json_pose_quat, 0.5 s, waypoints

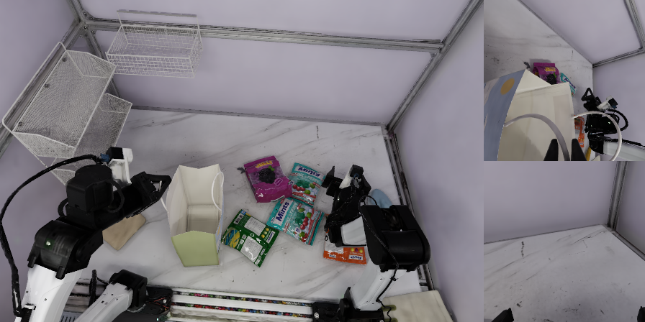R 423 -321 110, 95 -27 -14, -27 -96 -1, 93. L 213 201 351, 74 -48 -47, 6 -64 77, 7. Camera -100 6 942, 55 3 -84, 8 -100 2
{"right": {"position": [0.423, -0.321, 0.110], "rotation": [0.086, 0.747, -0.106, 0.650], "gripper": 0.093}, "left": {"position": [0.213, 0.201, 0.351], "rotation": [0.376, 0.833, 0.198, 0.355], "gripper": 0.007}}

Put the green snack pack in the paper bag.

{"right": {"position": [0.389, -0.265, 0.134], "rotation": [0.110, 0.759, -0.006, 0.641]}, "left": {"position": [0.245, 0.181, 0.382], "rotation": [0.338, 0.862, 0.141, 0.351], "gripper": 0.003}}
